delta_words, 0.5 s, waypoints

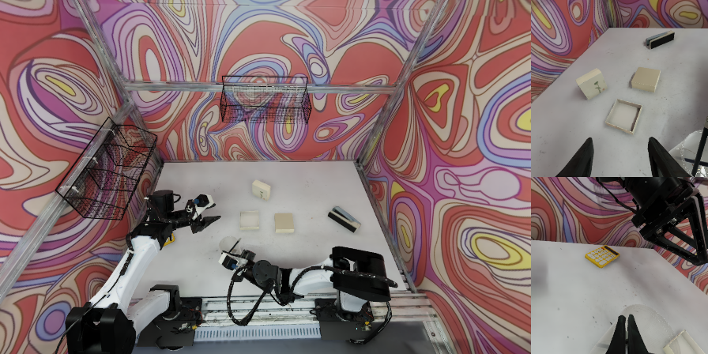R -123 746 282, -83 13 54, 47 -36 81, 5. L -171 687 415, 79 40 48, 44 19 -88, 50. Camera 911, 2 76 65, 100 -2 0

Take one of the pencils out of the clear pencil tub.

R right 10 up 183 away 11 tipnear 16 tipleft 2 close 3 L right 0 tipaway 0 close 1
